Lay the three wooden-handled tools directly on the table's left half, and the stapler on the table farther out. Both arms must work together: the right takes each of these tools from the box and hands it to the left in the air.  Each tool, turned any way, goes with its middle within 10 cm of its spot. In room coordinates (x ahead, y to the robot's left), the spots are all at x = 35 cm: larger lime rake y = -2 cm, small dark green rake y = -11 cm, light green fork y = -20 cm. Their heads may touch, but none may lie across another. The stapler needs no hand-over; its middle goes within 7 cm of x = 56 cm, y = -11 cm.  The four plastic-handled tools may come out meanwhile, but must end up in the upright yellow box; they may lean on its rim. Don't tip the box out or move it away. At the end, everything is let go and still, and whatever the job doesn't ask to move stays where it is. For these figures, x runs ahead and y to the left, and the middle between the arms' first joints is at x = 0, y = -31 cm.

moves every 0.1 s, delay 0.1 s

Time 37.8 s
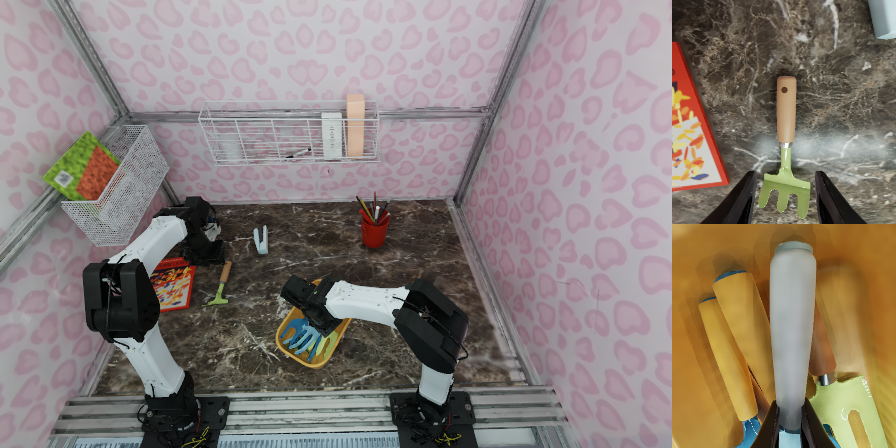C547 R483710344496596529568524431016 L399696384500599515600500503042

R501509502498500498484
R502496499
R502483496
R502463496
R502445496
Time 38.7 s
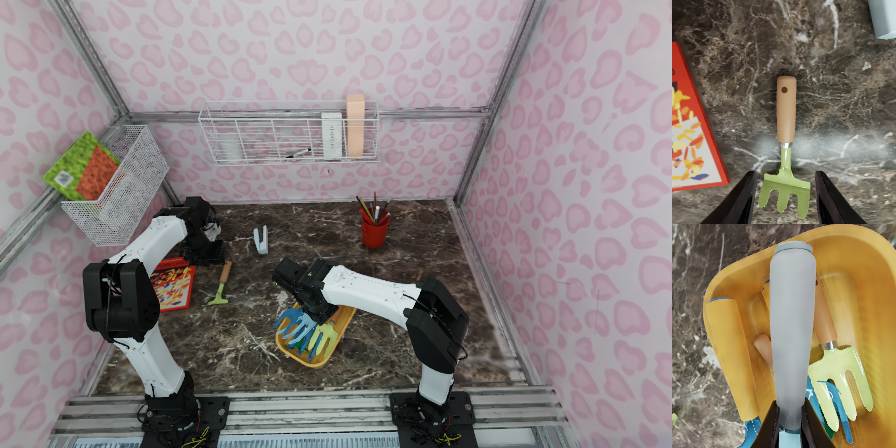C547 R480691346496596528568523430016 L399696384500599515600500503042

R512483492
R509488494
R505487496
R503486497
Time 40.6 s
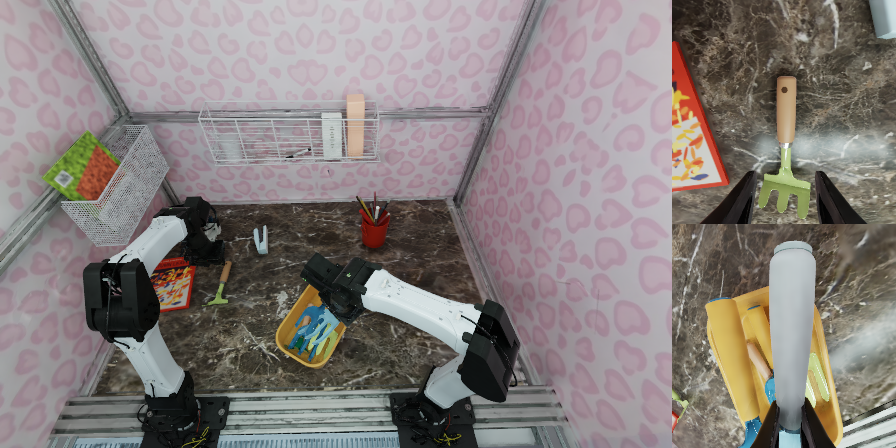C547 R497684342492594532568529432016 L399696384500599515600500503042

R536509496504492506490
R526505497503493505490
R522504497503491507490
R522506497503490507490
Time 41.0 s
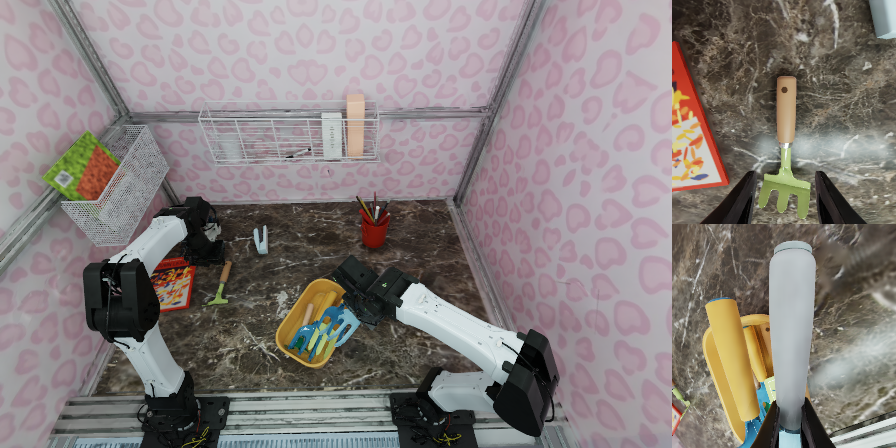C547 R509684341487592538568536436016 L399696384500599515600500503042

R531509494503489507490
R521505494503490506490
R517509495503488507490
R519516495503487507490
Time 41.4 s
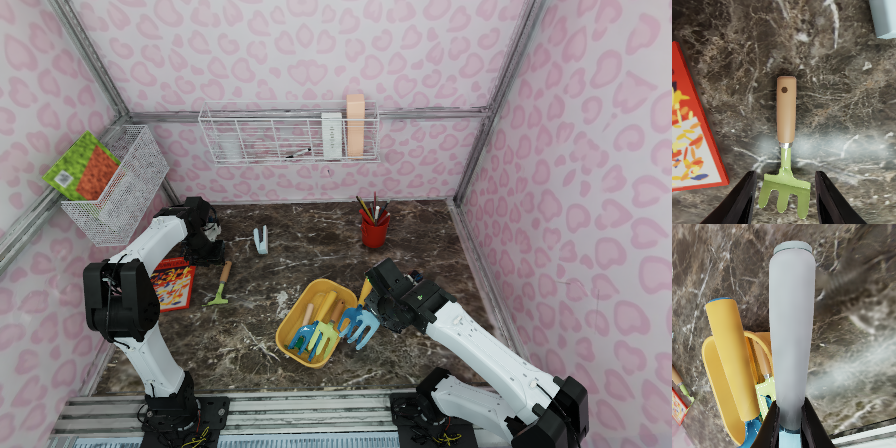C547 R521684340481589542567543439016 L399696384500599515600500503042

R523520495502488507490
R511528496503488506490
R496535498502486506490
R489535500501487505490
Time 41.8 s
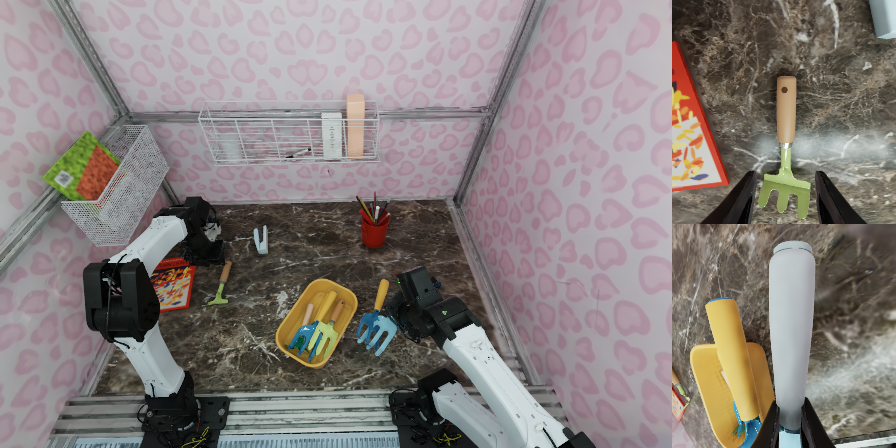C547 R531690338478587544567546442016 L399696384500599515600500503042

R487536504502490505490
R487531509505493506490
R487530509505494506490
R488526509505495506490
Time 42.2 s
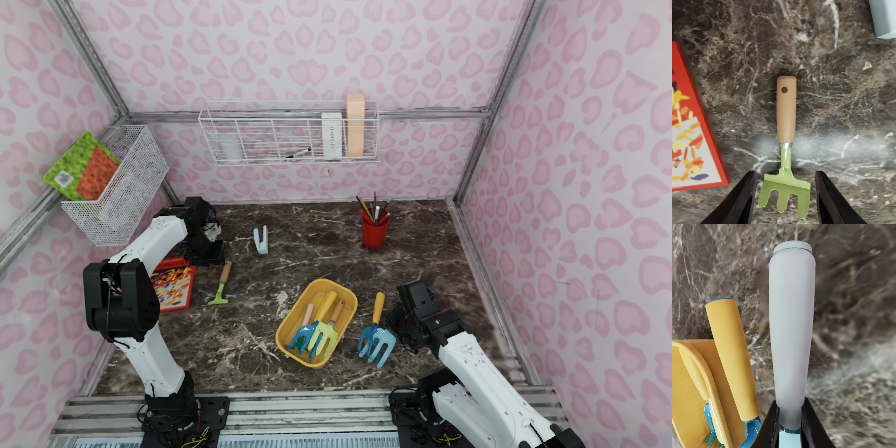C547 R531703336475589539570544444016 L399696384500599515600500503042

R488520510505496506490
R489517510505496505490
R489515508504496505490
R490513507503496505490
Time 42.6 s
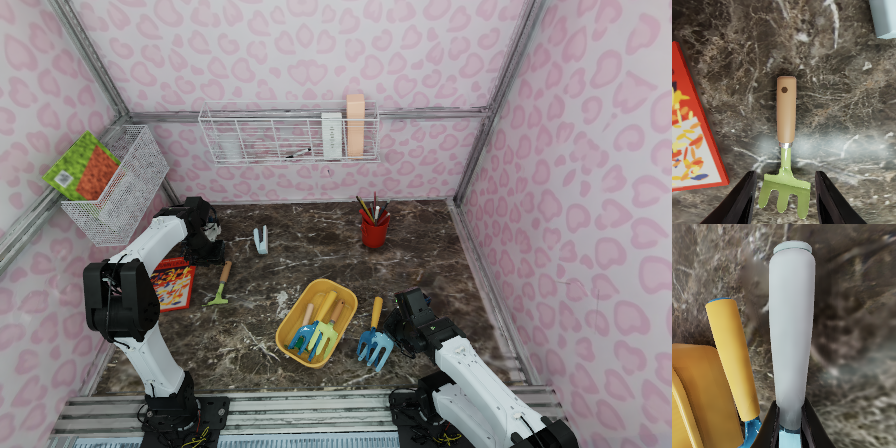C547 R530710337474588541570546446016 L399696384500599515600500503042

R490512506503496505490
R490511505503496505490
R491509504502496505490
R491509504502496504490
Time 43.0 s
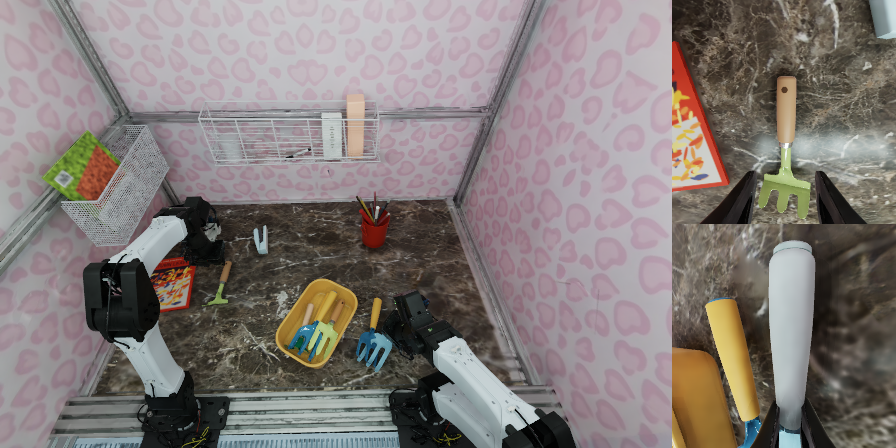C547 R530714338474587542570547446016 L399696384500599515600500503042

R491510504502496504490
R492509503502496504515
R492507502501497504515
R492504502501496504513
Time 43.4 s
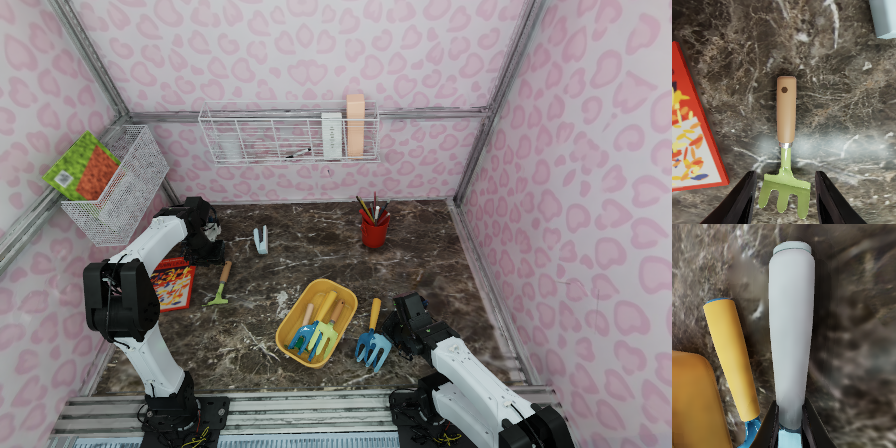C547 R530715338473586542570548447023 L399696384500599515600500503042

R493505499500496504500
R494506497499496503500
R494507497499497503500
R495507496498497502500
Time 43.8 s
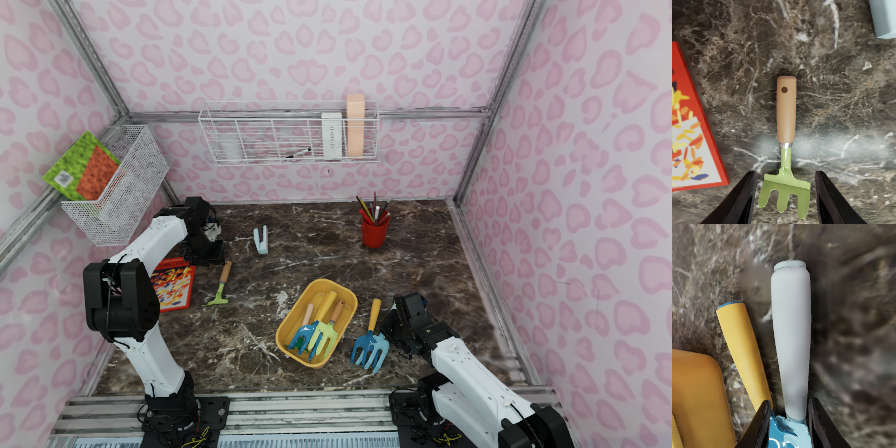C547 R529715339471585544570550449030 L399696384500599515600500503042

R497506497498498502500
R498502498
hold
hold
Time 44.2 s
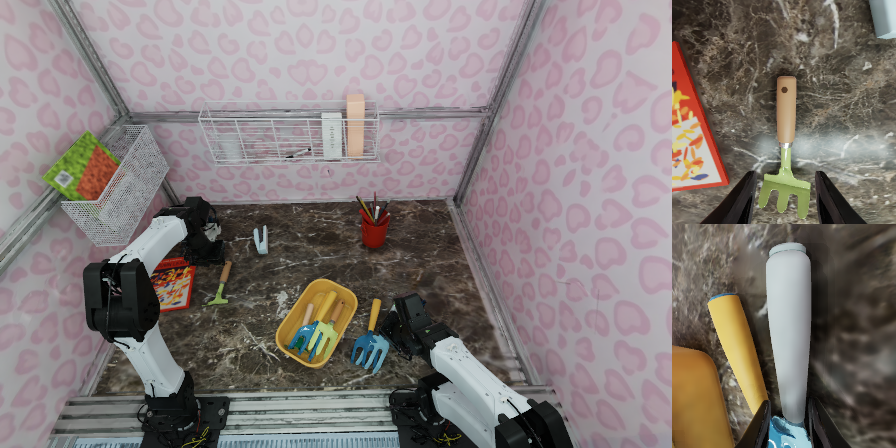C547 R528716339469585542570550449030 L399696384500599515600500503042

hold
hold
R504481494
R508462489
R503444491500499498500
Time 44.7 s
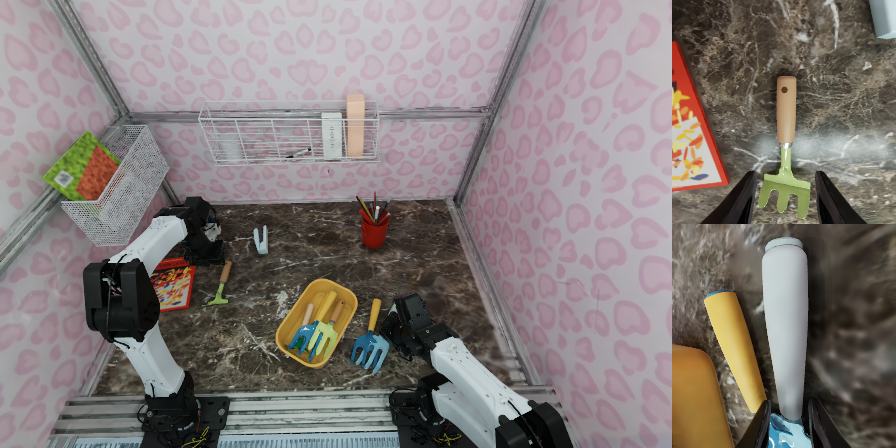C547 R529713337469585542570550449030 L399696384500599515600500503042

R496436494498498497500
R482460494493496493500
R473485494489496489500
R472501496489498487500
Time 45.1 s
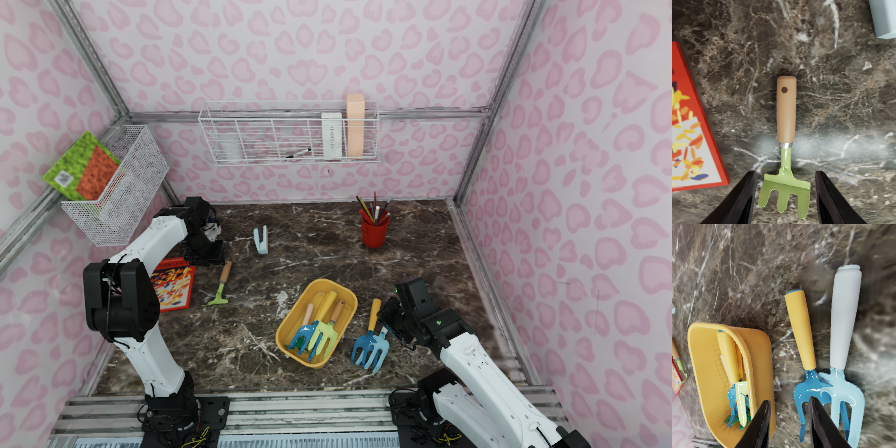C547 R521695338466585540574550456030 L399696384500599515600500503042

R472502504492500486500
R469496511496501487500
R468493513498500489500
R467494513498500489500
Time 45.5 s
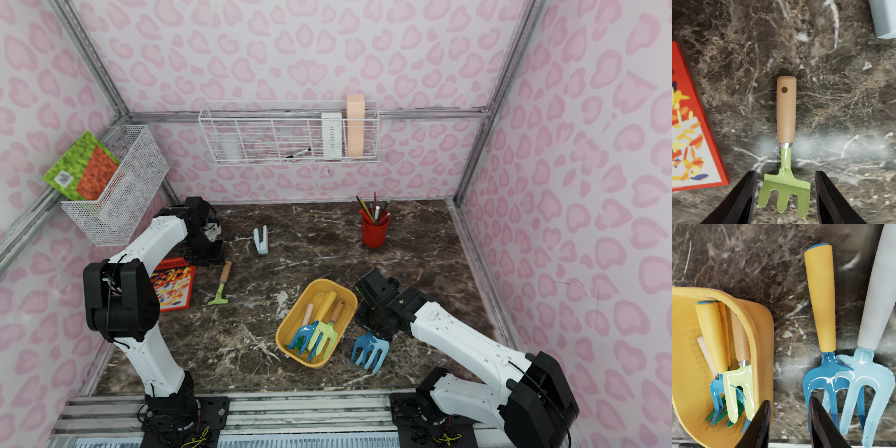C547 R509698338476593528584534457030 L399696384500599515600500503042

R469496511498499489500
R471497509498499489500
R481497506499500491500
R489502506500501493500
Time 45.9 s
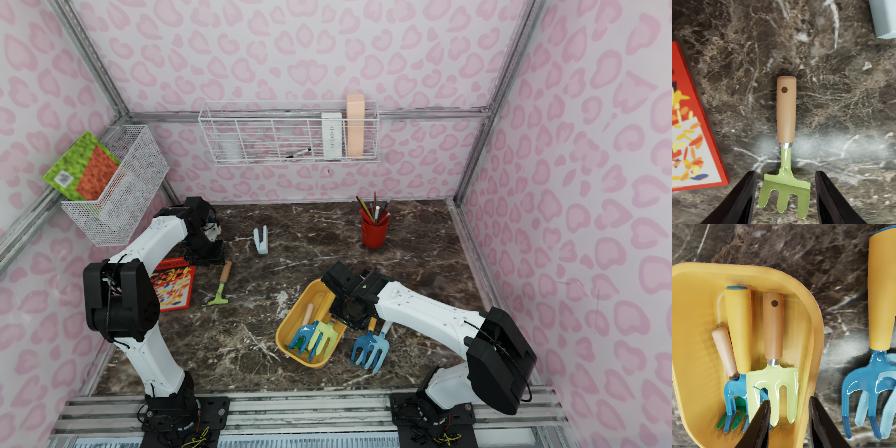C547 R498698341482595524588527461030 L399696384500599515600500503042

R496507505500502493500
R497510505500502494500
R495508506501501495500
R495504507502501497500
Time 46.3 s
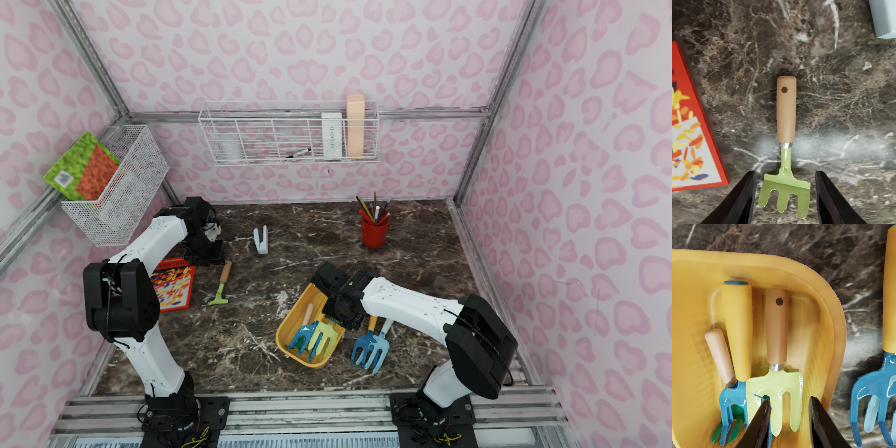C547 R496702341487597521590520460030 L399696384500599515600500503042

R494502507502501497500
R494502507502501498500
R493502507502501498500
R494503507503501498500
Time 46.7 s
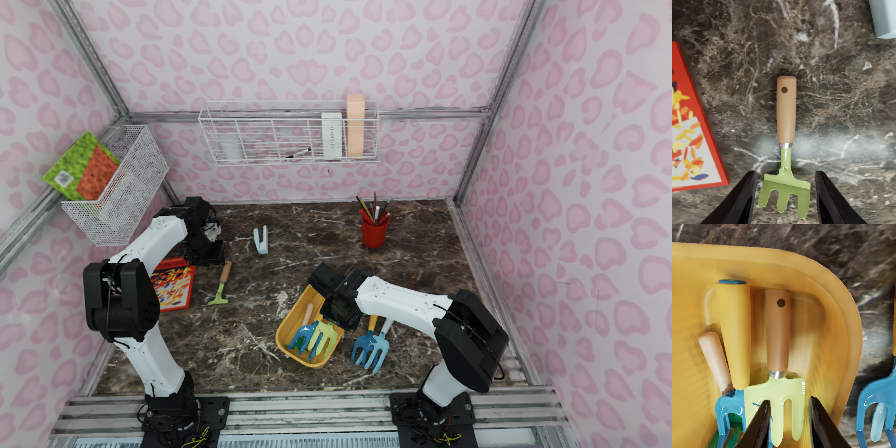C547 R495705342488597520590519460030 L399696384500599515600500503042

R495501506503501498500
R496498505503501498500
R498497504502501498500
R499496504502501497500
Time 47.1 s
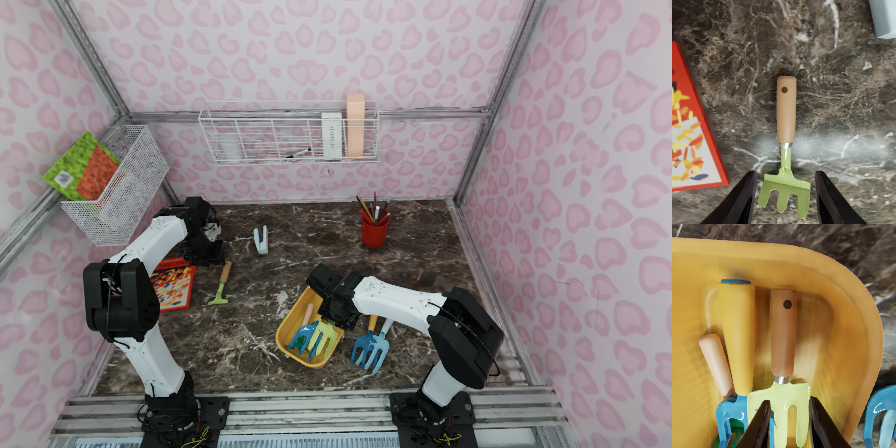C547 R494706343488597521590520461030 L399696384500599515600500503042

R499496504502501497500
R500496503502501498500
R501497502502501498500
R502499501
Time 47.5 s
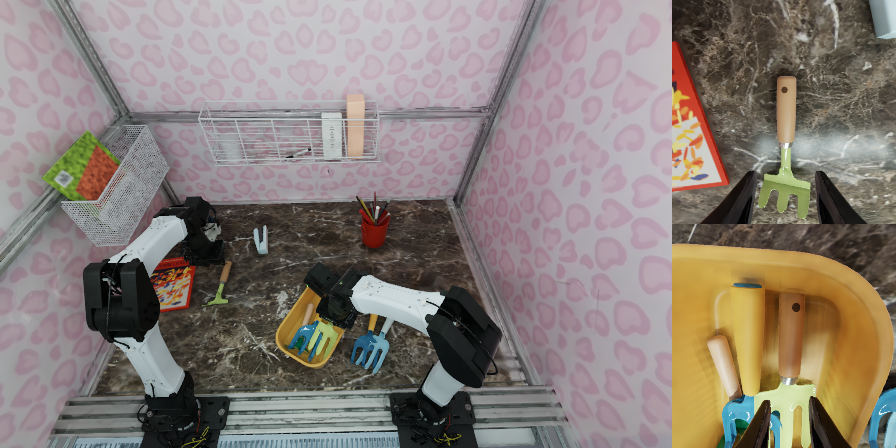C547 R493705344488597522590520461030 L399696384500599515600500503042

hold
hold
R502501499
R501501499
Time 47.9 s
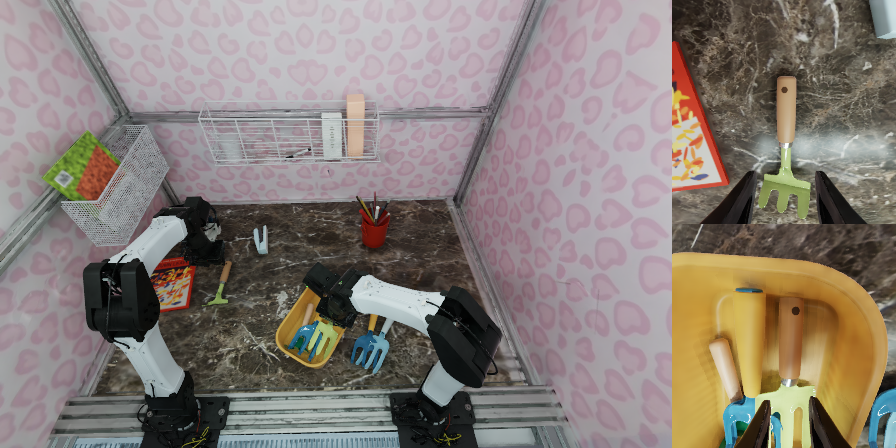C547 R493704344489597524590520461030 L399696384500599515600500503042

hold
hold
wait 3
R499512503
R499524507
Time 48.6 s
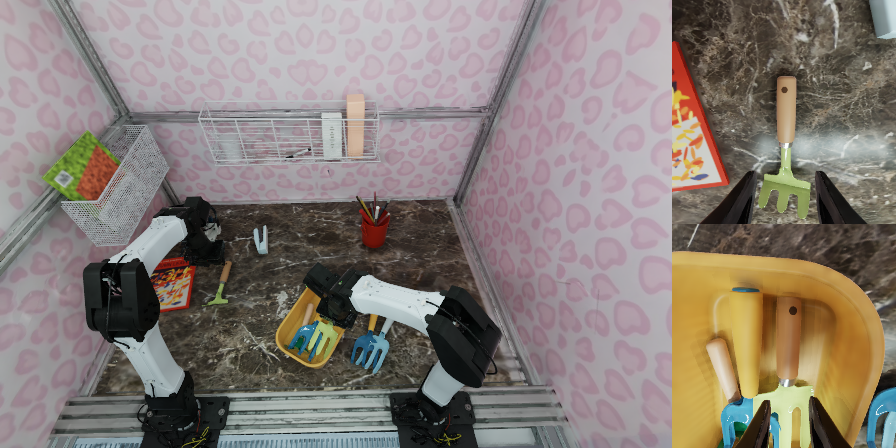C547 R493705344490597523590519461030 L399696384500599515600500503042

R498532508
R498535508
R497527509
R498521509
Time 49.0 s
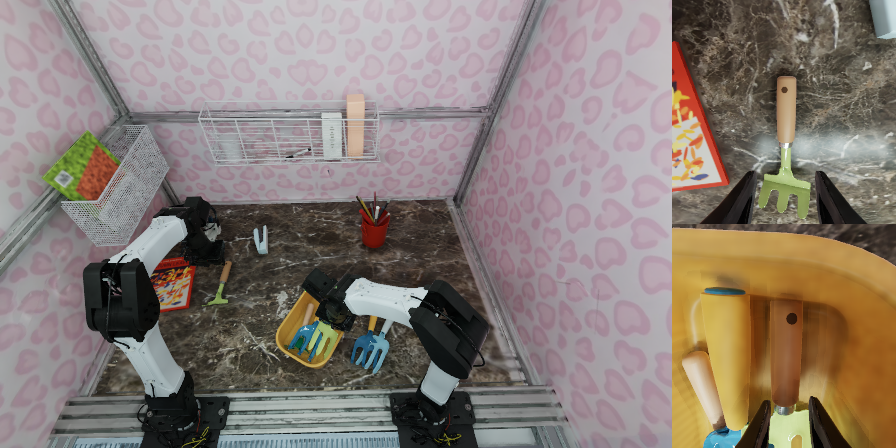C547 R492714346491597523590518461030 L399696384500599515600500503042

R500515505501500501496
R502513503
R503510501
R504508500
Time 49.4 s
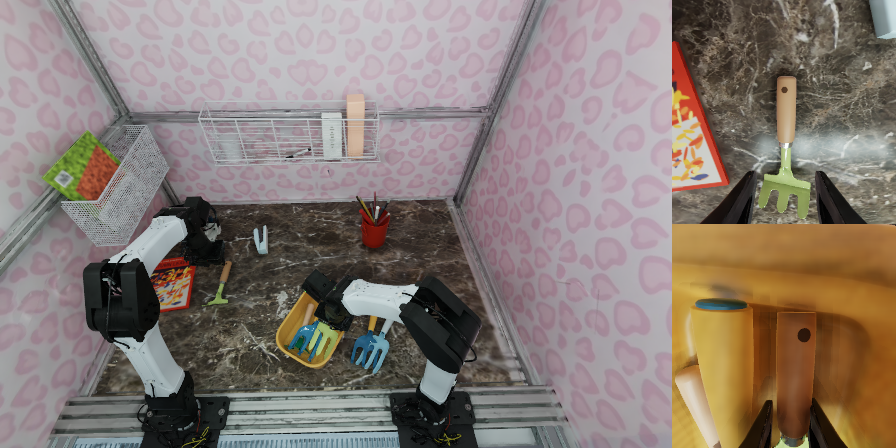C547 R491717347490597523590519460027 L399696384500599515600500503042

R504506500499500500473
R504506500499500500473
R504506500499500500480
R504506500499500500480
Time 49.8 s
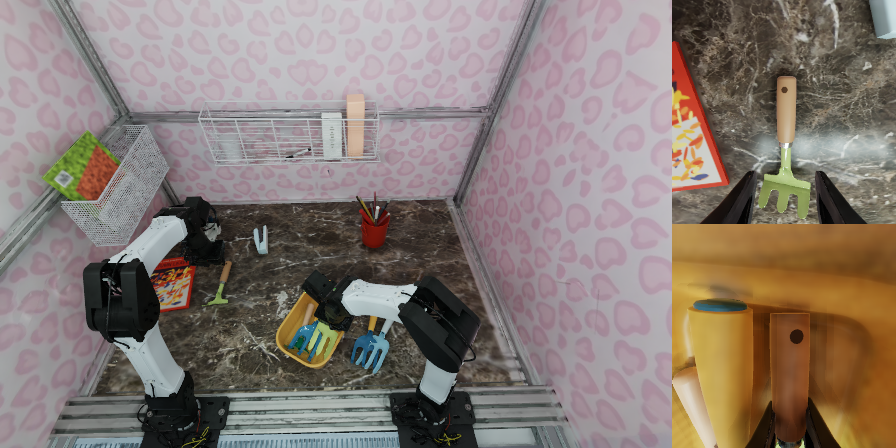C547 R491717347490597523590519460021 L399696384500599515600500503042

R504506500499500500480
R505496497
R506486494
R506470494
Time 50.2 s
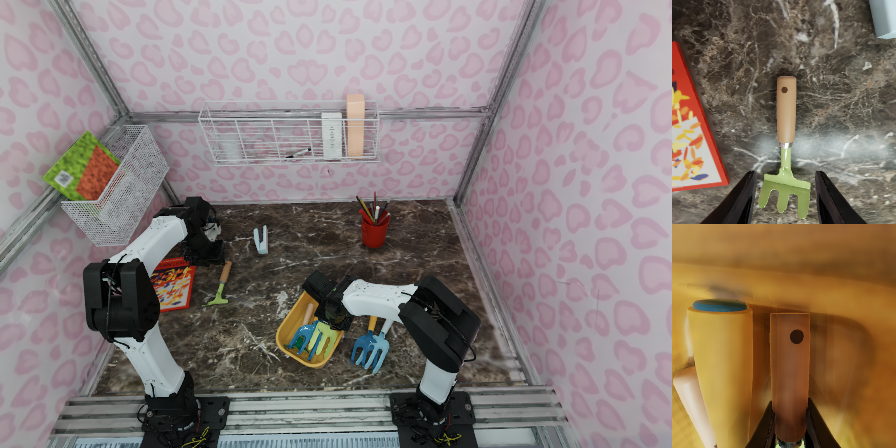C547 R491717347490597524590519461021 L399696384500599515600500503042

R505454495
R501439497
R498433498
R500451496
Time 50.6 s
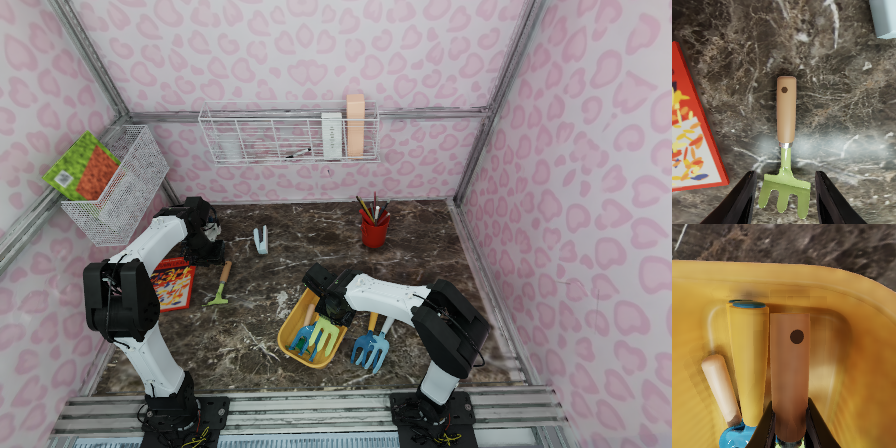C547 R491705348490597524590519460021 L399696384500599515600500503042

R504470494
R506485492
R503488494
R499486497
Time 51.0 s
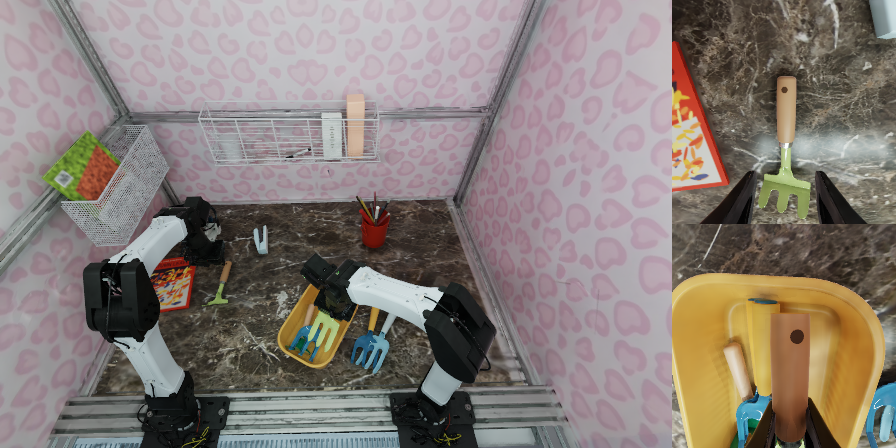C547 R492701347491597522590517460021 L399696384500599515600500503042

R498486499
R497486500502500503490
R496488501502500503490
R496493500
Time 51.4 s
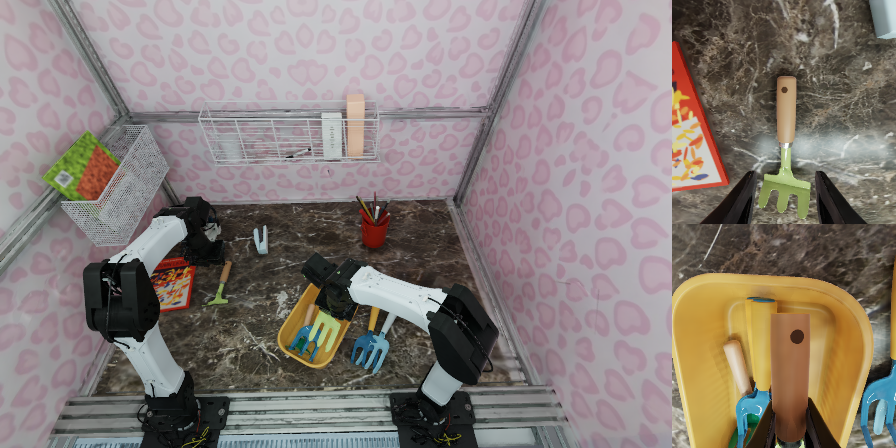C547 R493698346491597523590518460021 L399696384500599515600500503042

R498498500
hold
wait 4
R491497506502497507490 L511496499501500493500
R482493512503494515490 L522492498501500485500
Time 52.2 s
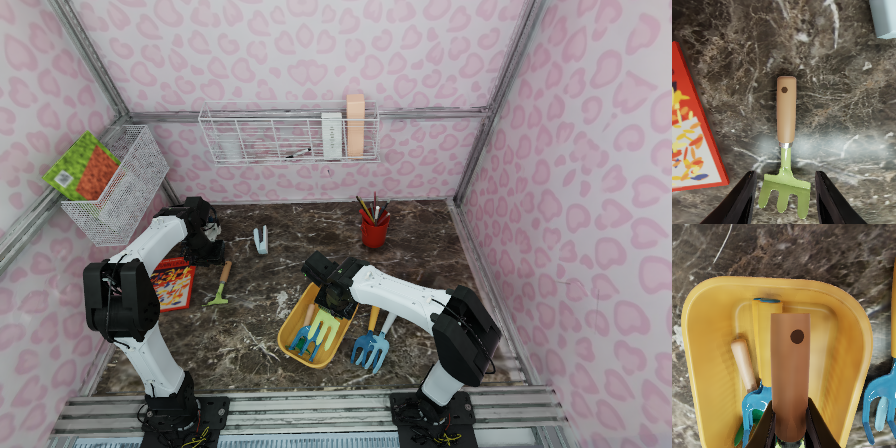C547 R492697346490597523590519460021 L400696384500599515600500503042

R475489516505492521490 L531488496501499478500
R472487519507490525490 L536484495501499474500
R469487519507489526490 L539481494502499472500
R466487519507488527490 L541478493503499471500
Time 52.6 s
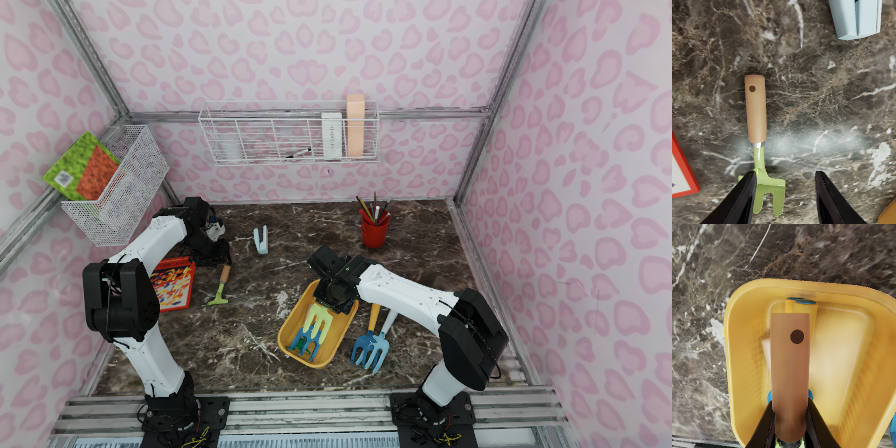C547 R487694350471593525586536464021 L407695383517597514598482504042

R464485521508487528490 L542476492503499470505
R464483520509487528490 L542476492503499469505
R464481521510487529490 L541476494503499469505
R463480521510487529490 L541476494503499469500
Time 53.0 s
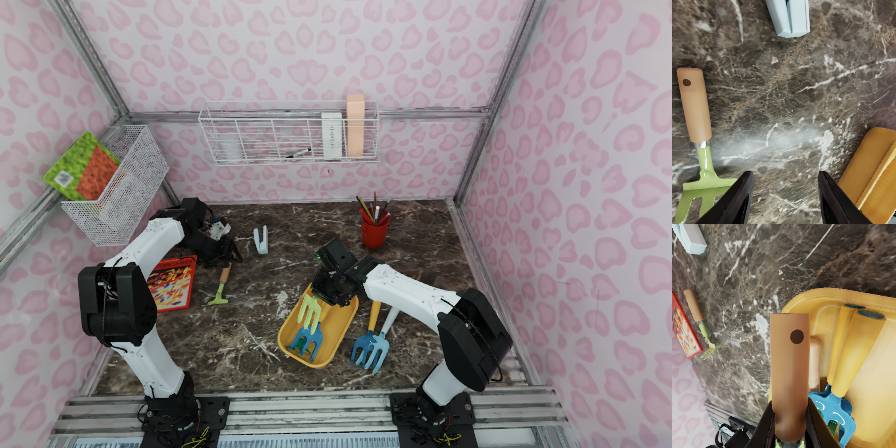C547 R478691356446580525576560474021 L418691382544588516589454505047

R463481521510487530490 L541475495504499469500
R462482521510487529490 L542474495504499469500
R463483520510486529490 L542472496505500469500
R464481519511487530490 L542471497505500468500
